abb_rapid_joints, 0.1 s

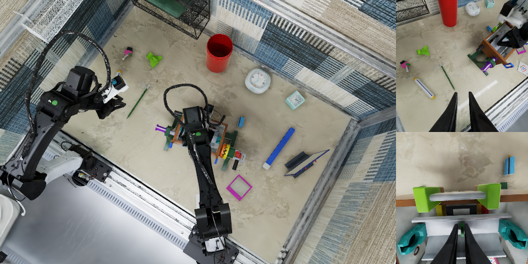R joints 42 113 95 -58 9 31, 337 -34 113, 27 5 -96, 17 -98 0, 14. L joints 3 64 69 -65 25 24, 262 248 243, 47 -39 -79, -50 -86 12, 19. Camera 163 -126 1189, 16 9 -98, 53 -85 0
T_ROB_R: MoveAbsJ [42.3,112.7,94.7,-58.1,8.8,31.2], vmax, fine, tool0;
T_ROB_R: g_MoveTo 13.6;
T_ROB_L: MoveAbsJ [3.0,63.7,68.5,-64.5,24.7,24.4], vmax, fine, tool0;
T_ROB_L: g_MoveTo 19.1;

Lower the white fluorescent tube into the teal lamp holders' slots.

T_ROB_R: MoveAbsJ [42.5,112.2,95.5,-59.5,9.0,31.8], vmax, fine, tool0;
T_ROB_R: g_MoveTo 12.4;
T_ROB_L: MoveAbsJ [3.7,64.2,68.1,-64.0,23.7,24.1], vmax, fine, tool0;
T_ROB_L: g_MoveTo 39.8;
